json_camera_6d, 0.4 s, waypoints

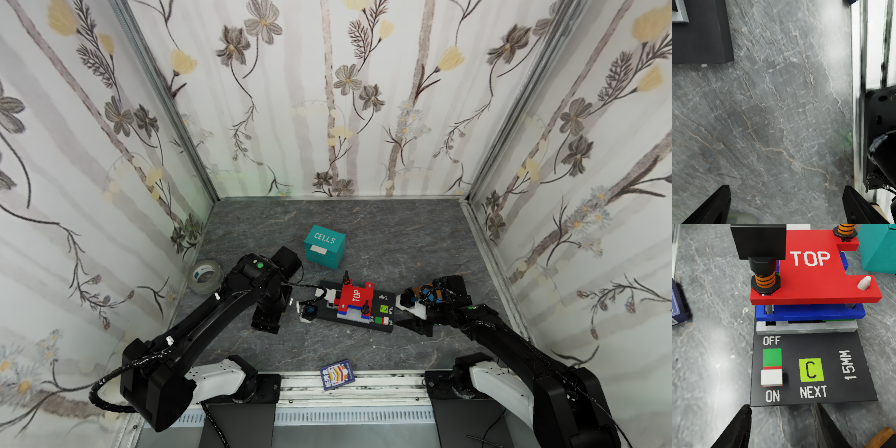R 197 282 836, -76 24 60, 23 -76 60, 43. L -164 255 759, -2 64 77, -20 75 -63, 80. Camera 908, 0 -63 -78
{"right": {"position": [0.197, 0.282, 0.836], "rotation": [-0.609, -0.596, -0.523, 0.233, -0.765, 0.601], "gripper": 0.043}, "left": {"position": [-0.164, 0.255, 0.759], "rotation": [0.980, 0.163, -0.114, -0.198, 0.751, -0.630], "gripper": 0.080}}

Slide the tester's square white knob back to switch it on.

{"right": {"position": [0.198, 0.285, 0.827], "rotation": [-0.616, -0.592, -0.520, 0.199, -0.755, 0.625], "gripper": 0.044}, "left": {"position": [-0.164, 0.255, 0.759], "rotation": [0.980, 0.163, -0.114, -0.198, 0.751, -0.630], "gripper": 0.080}}
